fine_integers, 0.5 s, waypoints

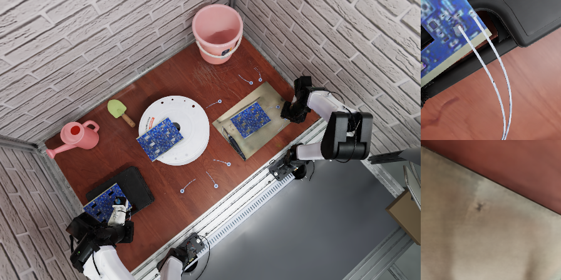R 158 -439 16, 0 1 -100, -88 -47 0, 36. L 220 379 112, 2 1 -100, -61 -79 -2, 16. Camera 145 41 918, 17 -14 -98, -63 -78 0
15774,-43880,1599,-26937,16104,96,3556,22002,37896,11238,-29577,10133,-277,1584

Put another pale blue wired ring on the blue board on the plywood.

15818,-43649,999,-26996,16001,65,3578,24240,36119,11157,-30890,2429,40,1132
